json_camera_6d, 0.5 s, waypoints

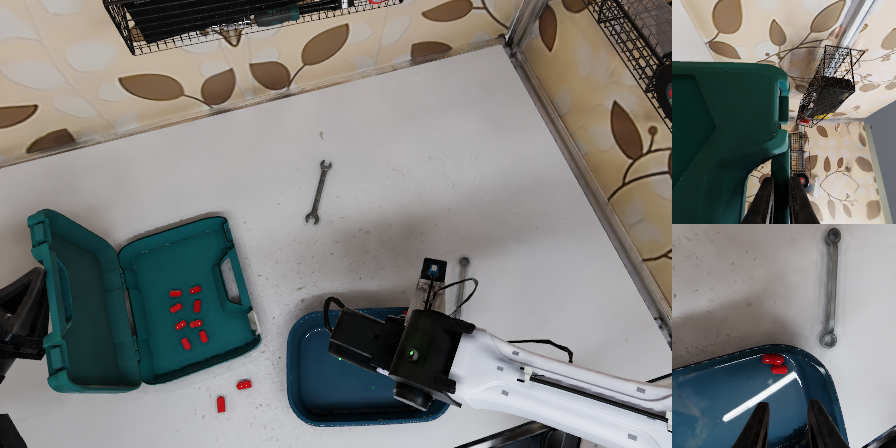R 126 165 666, 21 6 98, 96 16 -22, 28. L -370 71 569, 43 -85 29, -7 -35 -94, 14. Camera 768, 0 -37 -93
{"right": {"position": [0.126, 0.165, 0.666], "rotation": [0.172, -0.985, 0.028, 0.963, 0.162, -0.215], "gripper": 0.028}, "left": {"position": [-0.370, 0.071, 0.569], "rotation": [-0.899, -0.387, 0.206, -0.065, -0.347, -0.936], "gripper": 0.014}}

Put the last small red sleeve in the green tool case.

{"right": {"position": [0.119, 0.179, 0.713], "rotation": [0.189, -0.982, 0.017, 0.965, 0.183, -0.185], "gripper": 0.029}, "left": {"position": [-0.370, 0.071, 0.569], "rotation": [-0.899, -0.388, 0.204, -0.064, -0.346, -0.936], "gripper": 0.000}}
